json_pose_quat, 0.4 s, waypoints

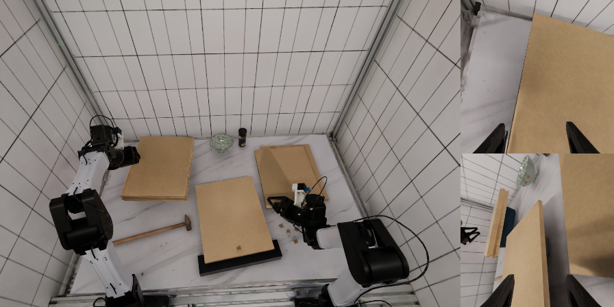R 348 -159 86, 65 67 -36, 7 -52 -85, 57. L 486 412 173, 59 -5 -81, 17 -97 19, 60. Camera -113 1 919, 65 1 -76, 2 -100 0
{"right": {"position": [0.348, -0.159, 0.086], "rotation": [0.467, -0.813, 0.142, -0.318], "gripper": 0.057}, "left": {"position": [0.486, 0.412, 0.173], "rotation": [0.064, 0.944, 0.113, 0.305], "gripper": 0.060}}

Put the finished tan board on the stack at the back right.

{"right": {"position": [0.344, -0.142, 0.088], "rotation": [0.506, -0.796, 0.138, -0.303], "gripper": 0.056}, "left": {"position": [0.489, 0.418, 0.170], "rotation": [0.078, 0.952, 0.115, 0.272]}}
